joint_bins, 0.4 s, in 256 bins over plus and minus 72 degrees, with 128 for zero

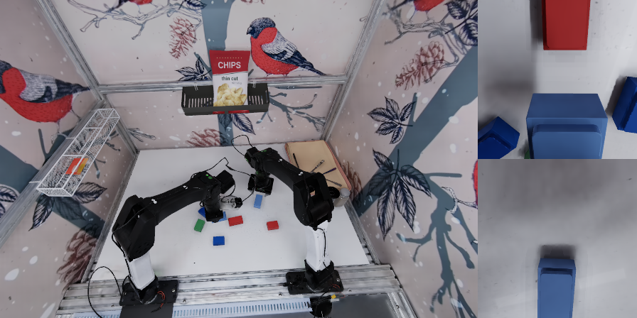R joints 26 117 97 -70 1 42, 349 -137 87, -1 1 -100, -31 -95 -1, 51. L joints -44 107 84 -68 0 36, 243 64 91, -1 1 -100, -99 -17 1, 31. Camera -125 -28 871, 66 -2 -75, -5 -100 -2

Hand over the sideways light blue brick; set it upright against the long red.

128 128 125 131 128 128 178 128 128 125 131 128 128 57
